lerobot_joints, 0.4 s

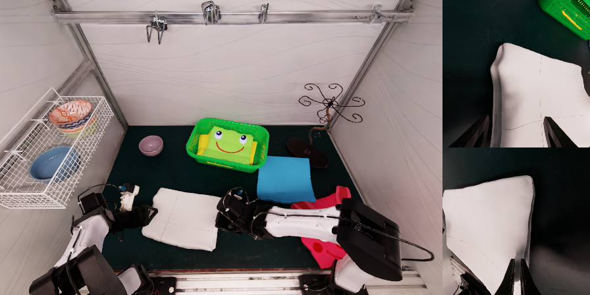R joints 62 101 54 -7 2 74, 207 63 49, 30 50 -81, -14 -82 -55, 9. L joints 35 70 31 -36 42 29, 235 330 74, 53 -45 -71, -13 -88 46, 64. Camera -58 60 793, 64 -1 -77, -1 -100 0
{"right_j1.pos": 61.5, "right_j2.pos": 101.0, "right_j3.pos": 53.9, "right_j4.pos": -7.1, "right_j5.pos": 1.6, "right_j6.pos": 74.0, "right_grip.pos": 10, "left_j1.pos": 34.8, "left_j2.pos": 70.5, "left_j3.pos": 30.7, "left_j4.pos": -36.2, "left_j5.pos": 42.3, "left_j6.pos": 29.1, "left_grip.pos": 69}

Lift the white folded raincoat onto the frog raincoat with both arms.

{"right_j1.pos": 61.4, "right_j2.pos": 100.9, "right_j3.pos": 53.8, "right_j4.pos": -6.5, "right_j5.pos": 1.4, "right_j6.pos": 73.8, "right_grip.pos": 0, "left_j1.pos": 31.6, "left_j2.pos": 70.3, "left_j3.pos": 29.2, "left_j4.pos": -31.6, "left_j5.pos": 41.0, "left_j6.pos": 24.5, "left_grip.pos": 69}
